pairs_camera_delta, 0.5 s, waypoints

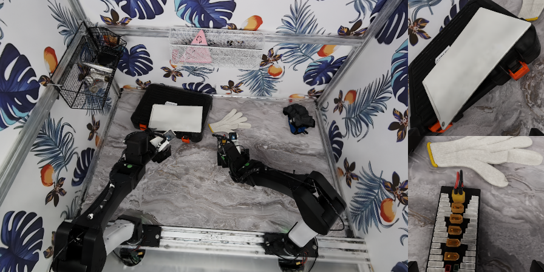R 123 74 959, 0 -28 96, 100 -8 -2, 89. L -176 13 882, 29 -42 86, 60 78 18, 90. Camera 944, 1 -52 -85

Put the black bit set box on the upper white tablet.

R: position x=-27 y=+44 z=-33 rotation rx=+9.2 ry=-3.0 rz=+2.6 grip=+1 | L: position x=+0 y=+0 z=+0
